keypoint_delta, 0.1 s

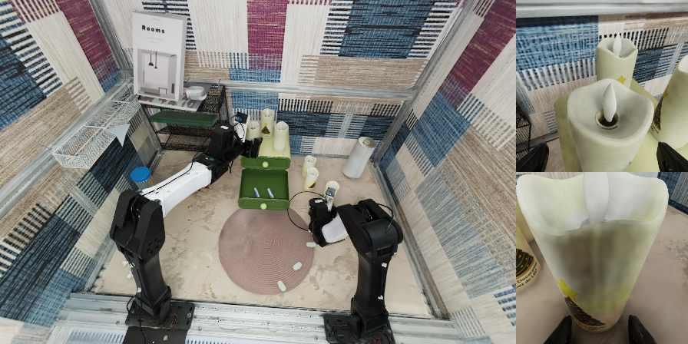R 308 790 525, 45 36 82, 88 -2 -48, 46. L -24 520 637, 45 23 86, 89 -1 -46, 85. Camera 817, 1 75 66, 100 -1 0

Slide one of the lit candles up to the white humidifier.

R511497520485501504496502505 L512497519496500503504499499
